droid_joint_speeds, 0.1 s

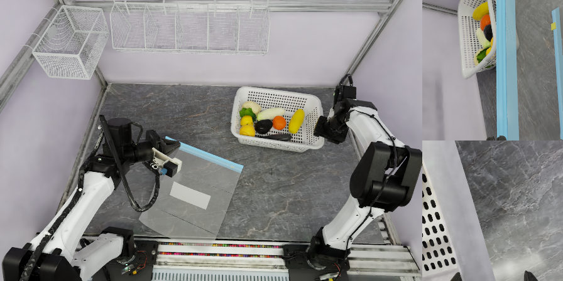R joints -10 108 85 -52 3 14, 408 -384 96, 26 -8 -96, -41 -91 -3, 45. L joints -7 61 43 -17 44 102, 286 149 216, 49 -76 -42, -44 21 -88, 3. Camera -87 29 845, 53 1 -85, 3 -100 0

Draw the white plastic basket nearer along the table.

[0.20, 0.12, 0.30, -0.31, 0.21, 0.82, 0.53, 0.25, -0.63, -0.54, 0.47, 0.28, -0.11, 1.00]
